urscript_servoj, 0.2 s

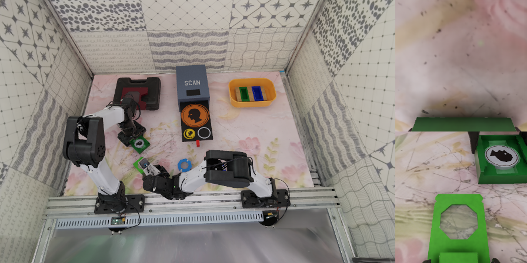R joints 87 125 65 20 36 23, 132 193 28, 62 58 -52, 69 -72 2, 42. L joints -7 102 60 -47 -1 -52, 297 271 19, 1 -1 -100, 72 -70 1, 70. Camera -187 -10 941, 49 -2 -87, -4 -100 0
servoj([1.5114, 2.1731, 1.1351, 0.3572, 0.6275, 0.4093]) # right
rq_move(135) # right
servoj([-0.1158, 1.7751, 1.0418, -0.8165, -0.0110, -0.9157]) # left
rq_move(56) # left

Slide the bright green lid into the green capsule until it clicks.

servoj([1.5027, 2.2102, 1.1573, 0.4035, 0.6203, 0.3972]) # right
rq_move(86) # left
